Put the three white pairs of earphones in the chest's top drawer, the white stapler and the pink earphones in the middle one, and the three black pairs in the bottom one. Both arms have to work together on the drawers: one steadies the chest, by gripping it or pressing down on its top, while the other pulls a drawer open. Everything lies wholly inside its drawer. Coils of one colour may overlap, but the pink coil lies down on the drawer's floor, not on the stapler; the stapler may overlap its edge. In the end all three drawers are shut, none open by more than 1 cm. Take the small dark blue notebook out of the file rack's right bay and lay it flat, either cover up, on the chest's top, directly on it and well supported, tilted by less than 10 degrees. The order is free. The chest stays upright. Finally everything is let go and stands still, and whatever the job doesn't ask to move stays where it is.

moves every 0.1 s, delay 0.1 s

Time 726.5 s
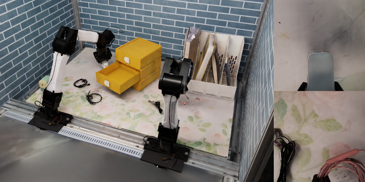C537 R543716523479587544591501542006 L443718610494588548591485539031

L503466505507498495490
L504465505507498495490
L504467506507498495490
L504475506506498496490
L502488504503499498490
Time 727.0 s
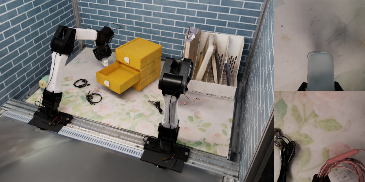C537 R543716523479587544591501542006 L444711611496586551590480539031

hold
L500506499
L500506499
L500506500
L500506500
L500506500
L500506500
L500506500
L500506500
L500506500
L500505500
L500503500
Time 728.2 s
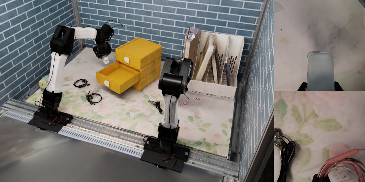C537 R543716523479587544591501542006 L444708611497585553589478540031

hold
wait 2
R497496500502499500495
R494492500503499501495
R484482500508498503495
R475473500512497506495
